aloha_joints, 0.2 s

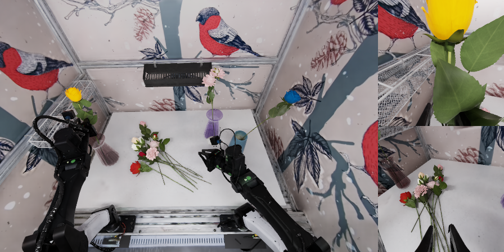R joints 25 45 33 -8 -19 8, 251 -124 229, 65 68 -33, 63 -73 -26, 23. L joints 17 58 49 9 -2 3, 357 415 361, 94 33 -2, 33 -94 -6, 29. Camera -120 -74 871, 64 1 -77, -1 -100 -2
[0.293, 1.017, 0.861, 0.152, -0.041, 0.057, 0.31, 0.432, 0.785, 0.574, -0.139, -0.338, 0.148, 0.25]

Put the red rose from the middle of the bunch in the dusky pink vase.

[0.295, 1.001, 0.856, 0.120, -0.040, 0.054, 0.32, 0.432, 0.785, 0.574, -0.139, -0.338, 0.148, 0.26]
